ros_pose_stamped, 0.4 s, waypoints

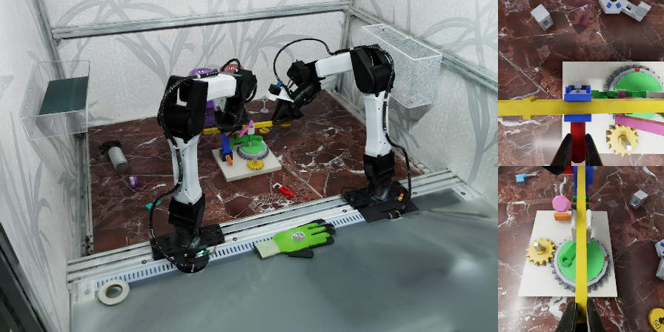R 347 -90 129, -1 76 -65, 100 3 1, 10. L 306 92 145, 46 2 -89, 2 -100 -1, 12. Camera -805 397 861, 76 -26 -60, -32 -95 0
right_pose: {position: {x: 0.3469, y: -0.0901, z: 0.1294}, orientation: {x: -0.629, y: -0.653, z: -0.298, w: 0.297}}
right_gripper: {position: 0.0099}
left_pose: {position: {x: 0.3060, y: 0.0917, z: 0.1451}, orientation: {x: -0.971, y: -0.010, z: -0.239, w: 0.008}}
left_gripper: {position: 0.0120}

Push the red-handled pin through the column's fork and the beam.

right_pose: {position: {x: 0.3465, y: -0.0903, z: 0.1293}, orientation: {x: -0.631, y: -0.652, z: -0.298, w: 0.297}}
right_gripper: {position: 0.0000}
left_pose: {position: {x: 0.3075, y: 0.0917, z: 0.1451}, orientation: {x: -0.971, y: -0.010, z: -0.239, w: 0.010}}
left_gripper: {position: 0.0293}
